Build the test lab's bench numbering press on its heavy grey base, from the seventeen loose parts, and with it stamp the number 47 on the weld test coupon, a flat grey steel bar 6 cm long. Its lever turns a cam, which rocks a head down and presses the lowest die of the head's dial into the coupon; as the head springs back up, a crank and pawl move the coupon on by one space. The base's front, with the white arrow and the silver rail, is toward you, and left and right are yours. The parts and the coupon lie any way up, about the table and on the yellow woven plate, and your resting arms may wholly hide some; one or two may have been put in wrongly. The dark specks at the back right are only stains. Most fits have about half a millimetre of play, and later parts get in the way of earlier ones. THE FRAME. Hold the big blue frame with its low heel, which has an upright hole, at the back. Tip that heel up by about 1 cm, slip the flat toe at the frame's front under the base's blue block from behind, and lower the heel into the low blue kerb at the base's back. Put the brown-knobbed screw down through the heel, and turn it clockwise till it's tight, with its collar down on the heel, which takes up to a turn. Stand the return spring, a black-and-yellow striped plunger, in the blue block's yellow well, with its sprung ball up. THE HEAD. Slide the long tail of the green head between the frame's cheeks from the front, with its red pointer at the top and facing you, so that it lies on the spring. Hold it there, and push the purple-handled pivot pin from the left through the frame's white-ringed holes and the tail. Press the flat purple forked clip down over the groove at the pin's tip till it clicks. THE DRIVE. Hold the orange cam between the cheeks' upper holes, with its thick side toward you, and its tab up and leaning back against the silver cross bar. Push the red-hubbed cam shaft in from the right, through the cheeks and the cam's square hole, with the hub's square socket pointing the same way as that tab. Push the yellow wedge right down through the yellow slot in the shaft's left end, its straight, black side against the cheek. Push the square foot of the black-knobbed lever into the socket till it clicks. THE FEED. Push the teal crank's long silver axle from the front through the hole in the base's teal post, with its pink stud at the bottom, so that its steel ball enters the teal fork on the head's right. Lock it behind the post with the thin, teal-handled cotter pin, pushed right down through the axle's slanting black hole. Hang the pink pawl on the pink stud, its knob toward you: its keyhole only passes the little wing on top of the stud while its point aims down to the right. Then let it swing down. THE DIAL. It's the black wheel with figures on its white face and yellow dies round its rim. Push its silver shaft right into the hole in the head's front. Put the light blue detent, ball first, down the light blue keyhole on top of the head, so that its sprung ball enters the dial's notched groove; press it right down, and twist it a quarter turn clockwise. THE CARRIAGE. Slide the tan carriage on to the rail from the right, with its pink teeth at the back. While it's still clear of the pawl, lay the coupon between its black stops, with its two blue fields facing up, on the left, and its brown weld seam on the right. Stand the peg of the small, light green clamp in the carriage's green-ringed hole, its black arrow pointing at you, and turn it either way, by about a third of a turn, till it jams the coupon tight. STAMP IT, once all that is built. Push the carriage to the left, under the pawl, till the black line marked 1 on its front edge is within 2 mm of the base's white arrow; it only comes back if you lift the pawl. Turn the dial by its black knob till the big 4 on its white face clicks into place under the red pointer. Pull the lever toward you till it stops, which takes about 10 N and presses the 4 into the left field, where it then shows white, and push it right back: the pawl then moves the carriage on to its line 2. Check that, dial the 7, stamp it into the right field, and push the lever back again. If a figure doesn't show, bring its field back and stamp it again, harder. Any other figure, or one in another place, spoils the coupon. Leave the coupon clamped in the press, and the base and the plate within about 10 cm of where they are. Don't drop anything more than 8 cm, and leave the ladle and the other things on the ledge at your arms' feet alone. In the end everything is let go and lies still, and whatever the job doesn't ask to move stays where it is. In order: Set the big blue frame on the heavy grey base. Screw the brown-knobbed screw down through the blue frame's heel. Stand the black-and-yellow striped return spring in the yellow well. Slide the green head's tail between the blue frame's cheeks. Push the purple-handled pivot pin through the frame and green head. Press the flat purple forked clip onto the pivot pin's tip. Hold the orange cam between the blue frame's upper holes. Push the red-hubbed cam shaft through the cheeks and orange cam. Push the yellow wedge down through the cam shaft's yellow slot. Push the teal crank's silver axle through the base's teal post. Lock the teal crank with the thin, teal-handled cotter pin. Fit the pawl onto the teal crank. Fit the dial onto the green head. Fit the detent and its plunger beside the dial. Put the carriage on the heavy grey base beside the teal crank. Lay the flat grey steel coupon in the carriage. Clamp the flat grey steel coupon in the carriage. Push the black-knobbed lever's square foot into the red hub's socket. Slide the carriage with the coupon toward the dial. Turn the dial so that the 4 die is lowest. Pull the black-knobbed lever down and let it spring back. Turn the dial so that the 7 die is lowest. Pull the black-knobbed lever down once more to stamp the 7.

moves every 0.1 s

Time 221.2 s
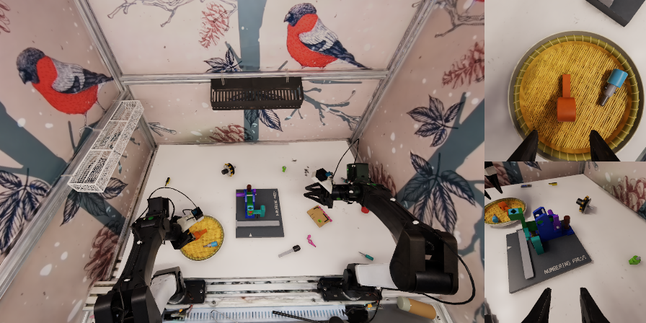C550 R559678358419548533538501592025 L446703326535590528560501420049

R512500485498504496500
R511501487498503496500
R511501487499503496500
R511501487499503497500
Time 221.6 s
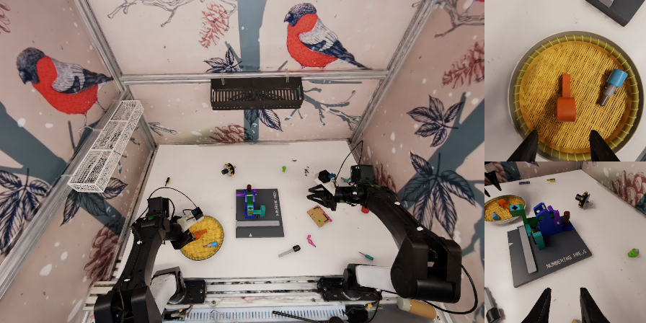C550 R561678356420550534540502592025 L446703326535590527560501420049

R511500488499504497500
R508500490499503497500
R506501492500502498500
R505501493
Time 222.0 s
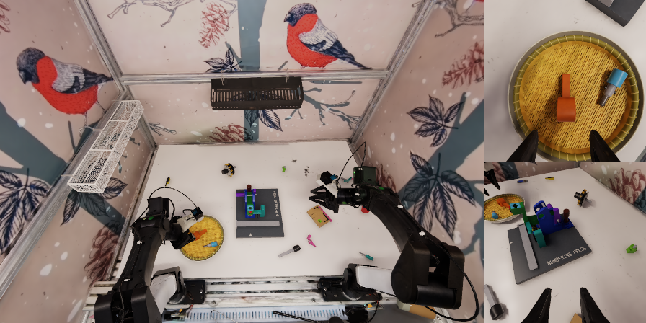C550 R563678354422551535542502591025 L446703326535590527560501420049

R504501494
R504500495
R504500495
R503500496
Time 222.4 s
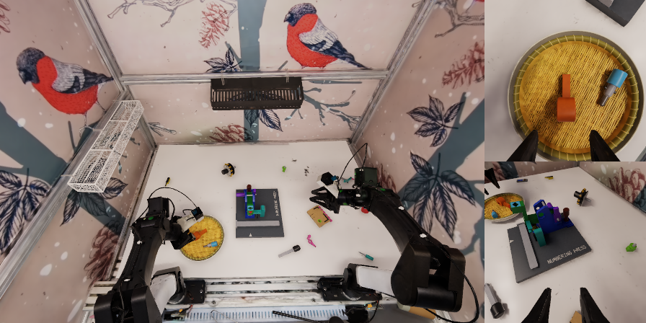C550 R564677354422551536543501590025 L446703326535590527560501420049

R502501497
R501501498
hold
hold
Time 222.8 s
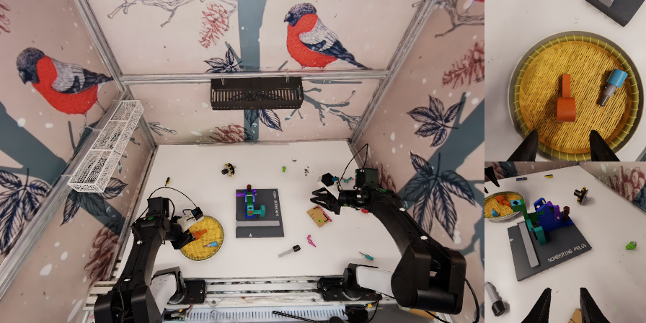C550 R564678353423552536543501590025 L446703326535590527560501420049

hold
hold
L505500502495500506488
L509501505491500511488
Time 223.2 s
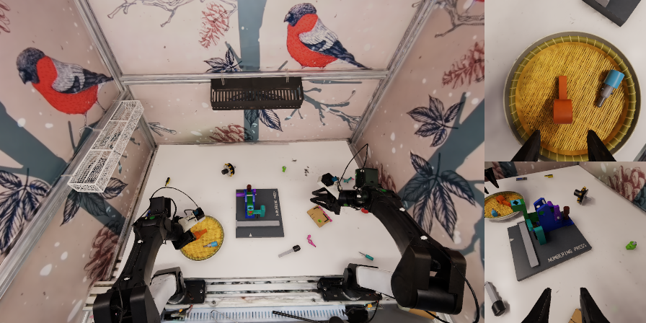C550 R564678353423552536543501590025 L447704326535590526558500419044

L511501511488498517493
L506498518489494520500
L499497517494492517500
L496498515495491517500
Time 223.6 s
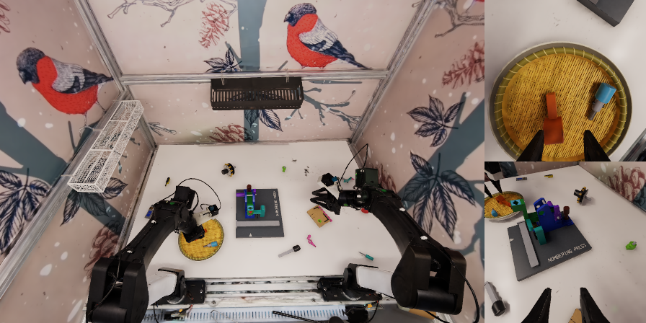C550 R564678353423552536543501590025 L455705328524596510552496415037

L496498512496491516500
L499498513495494515500
L498497512496494513500
L495496510498494510500
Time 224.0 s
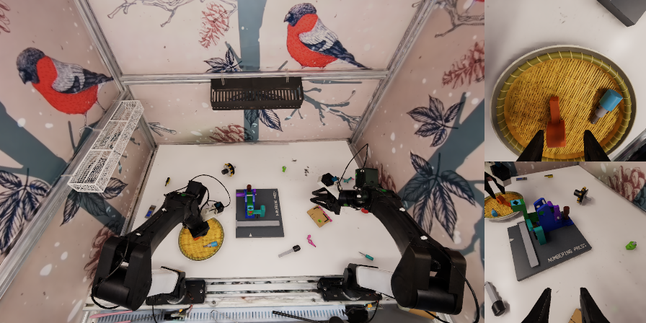C550 R564678353423552536543501590025 L457705330512599503556496417037

L495496508498495511500
L497496508497496513500
L499497509495497515500
L497497509496497514500
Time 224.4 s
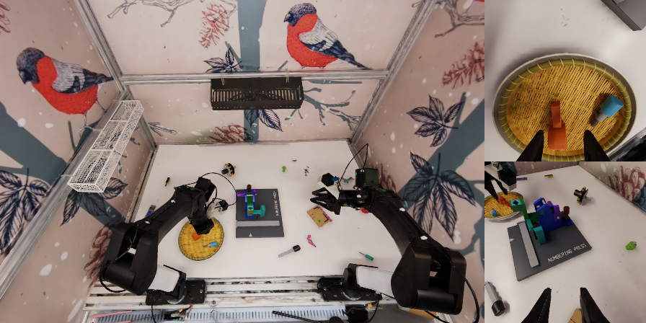C550 R564678353423552536543501590025 L459706332504600498557496418037

L493496506498496511500
L490495503500496508500
L491495503501497506500
L492495504501498505500
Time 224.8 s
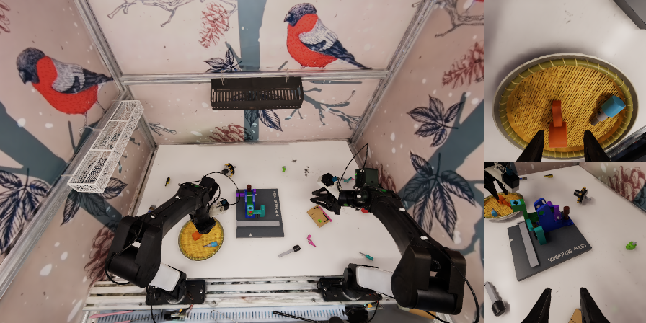C550 R564678353423552536543501590025 L458706332500600496558496419037

L493495505502498504500
L494496504501499504500
L496499502
L498500501
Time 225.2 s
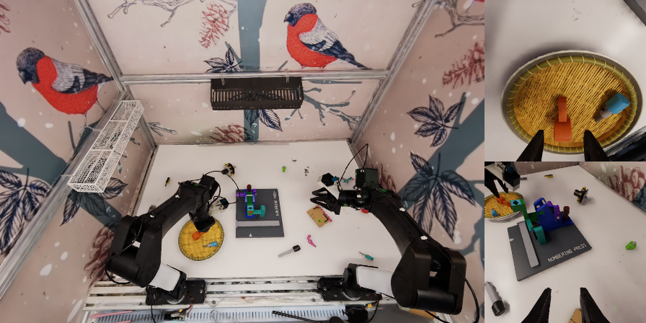C550 R564678353423552536543501590025 L457704333497600497559499419037

hold
hold
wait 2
L501506501
L502512502500500501500
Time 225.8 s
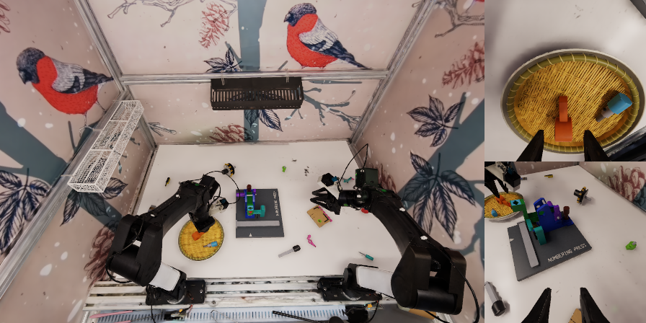C550 R564678353423552536543501590025 L457705333496600496559499419037

L503517503
L503521503500499501500
L502517500
L500516499
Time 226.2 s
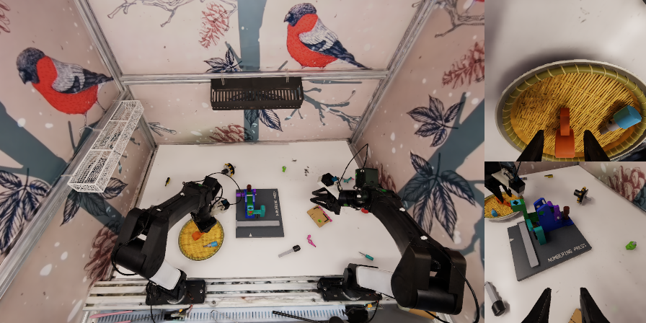C550 R564678353423552536543501590025 L458709334495600495560499420037

L500515498
L499513497
L499513497
L499513498
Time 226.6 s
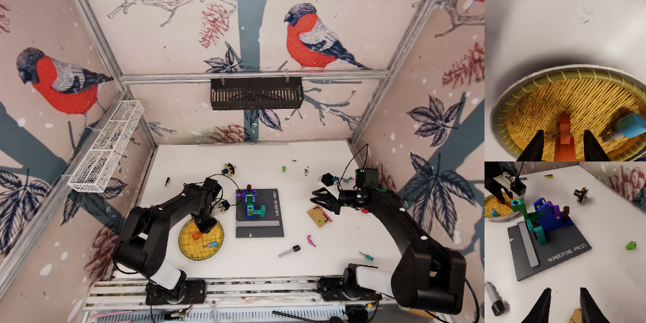C550 R564678353423552536543501590025 L458711334495600496560500420037

L499513497
L498514496
L498514497
L498513497
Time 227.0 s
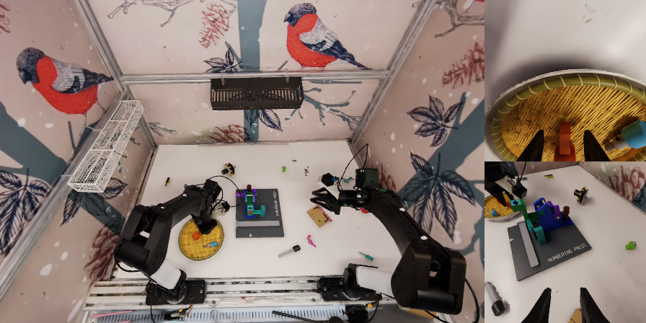C550 R564678353423552536543501590025 L458714334495600496560500420037

L499510497
L499507497
L499506497
L498506496
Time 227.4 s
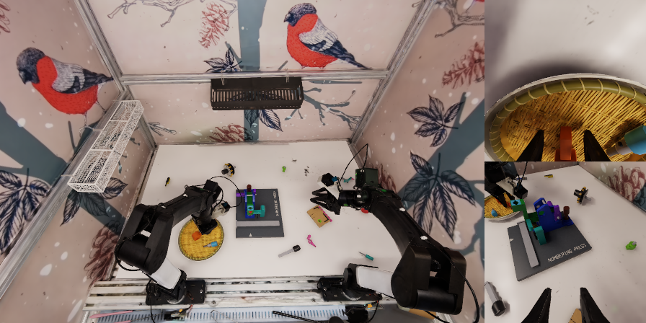C550 R564678353423552536543501590025 L458715335495600497560500420037

L498506496
L498505496
L499502498
hold
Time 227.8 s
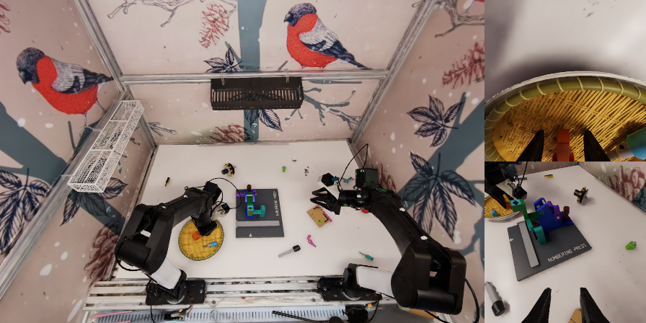C550 R564678353423552536543501590025 L457716334495600496560500420037

hold
hold
L500500500500501500463
L500500500500501500463
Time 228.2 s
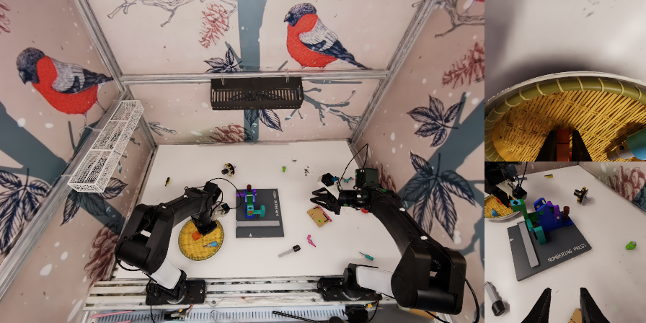C550 R564678353423552536543501590025 L457716334495600496560500420013

L500500500500500500485
L500500500500500500491
L500500500500500500491
L500500500500500500491
L500491500
L500483500
L500475500
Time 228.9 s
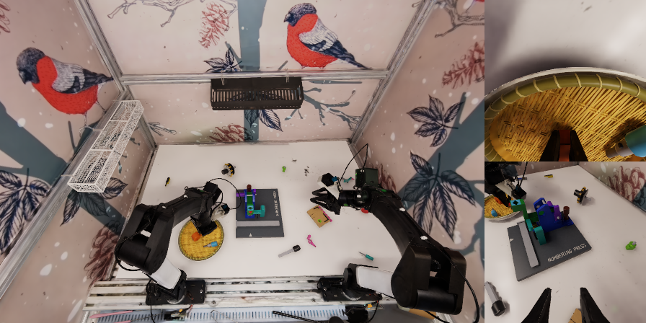C550 R564678353423552536543501590025 L457716333494600495560499420011

L501467502
L501472504
L500480502
L500488499
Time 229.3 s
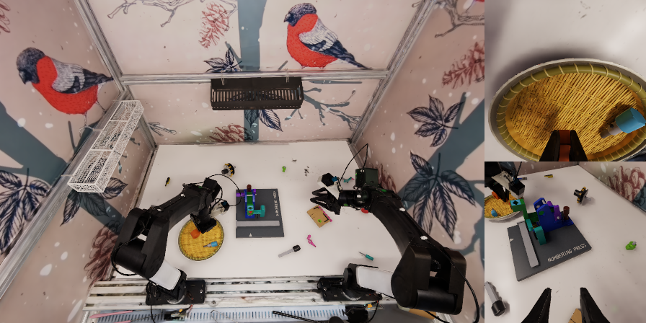C550 R564678353423552536543501590025 L457710333494600495560499420011

L500490500
L501490502
L501490503
L502491504
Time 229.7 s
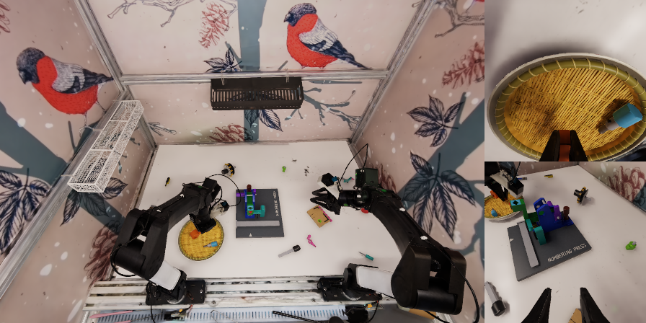C550 R564678353423552536543501590025 L457709333494600495560499420011

L501494503
L501497502
hold
hold
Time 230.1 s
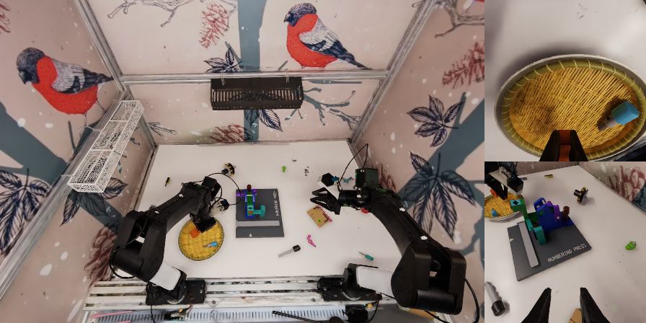C550 R564678353423552536543501590025 L457708333495600496560500420011

hold
hold
R495493497494504503522 L507497499498494497490
R490487493489509506522 L513493498495487494490
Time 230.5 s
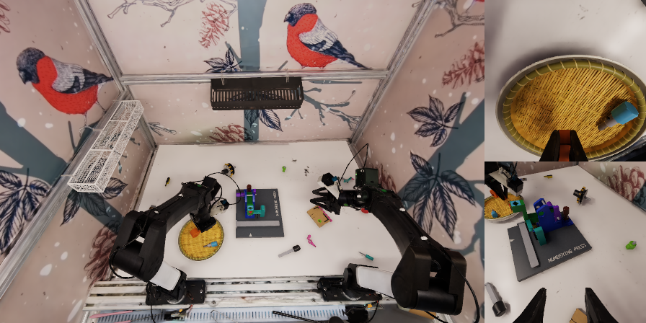C550 R564677353423552537544503590040 L457707334495600496561500421011

R484481488484513509513 L522488497492481491490
R480480484481515510500 L529487494489477489490
R479485483478517510500 L535487489486476488490
R479488484477518510500 L539487485484475488490
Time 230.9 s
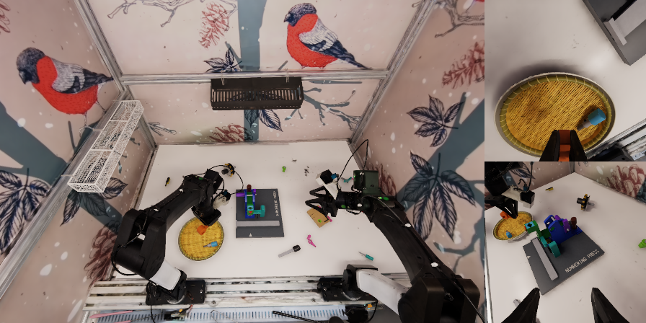C550 R558670347422549538551516584047 L464702335504600493573492432011

R478490485477519510500 L543484484483475488490
R478490486478519509500 L545482485484475488490
R486494494483516507500 L534489487486480491490
R487494495484517506500 L534489487486481491490
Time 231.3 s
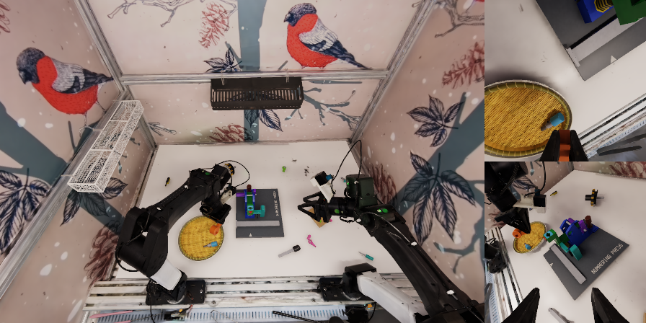C550 R549666339422550537558538571047 L477694333519597487584477451011

R485495495484517506500 L536487488485480491490
R485495494488514505500 L533489490487483492490
R484492494488516506500 L536486491487482491490
R483492494487518507500 L538485490486480491490
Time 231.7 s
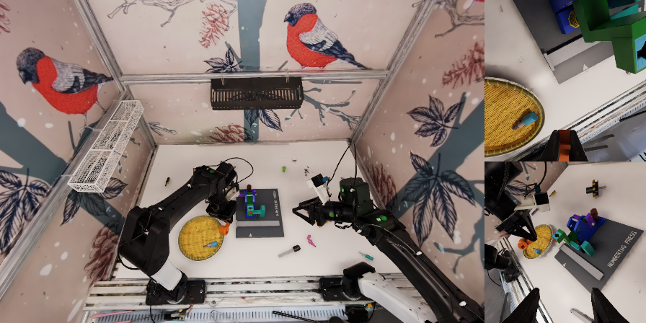C550 R543665333423552537562551559047 L486689332528595484588468466011

R485493497490516506500 L534488491487483492490
R484491497489518507500 L537486492487482491490
R481491496487520508500 L539485493486480490490
R483491498490517507500 L534489495488483491490
